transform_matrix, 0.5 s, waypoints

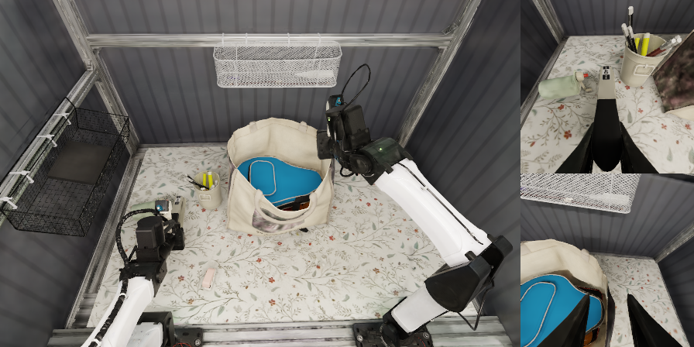R 417 -152 352, 86 -4 -51, 2 -99 12, 51. L 295 310 108, 83 2 -56, 2 -100 -1, 27. Camera -137 53 865, 64 -2 -77, -2 -100 0
right matrix: 0.516 0.023 0.856 0.417 0.115 -0.993 -0.043 -0.152 0.849 0.120 -0.514 0.352; gripper: 0.051
left matrix: 0.561 0.020 0.828 0.295 0.001 -1.000 0.023 0.310 0.828 -0.012 -0.560 0.108; gripper: 0.027

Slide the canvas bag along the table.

right matrix: 0.499 0.015 0.866 0.420 0.106 -0.993 -0.043 -0.152 0.860 0.113 -0.498 0.357; gripper: 0.050
left matrix: 0.561 -0.007 0.828 0.295 0.001 -1.000 -0.010 0.306 0.828 0.007 -0.561 0.106; gripper: 0.000
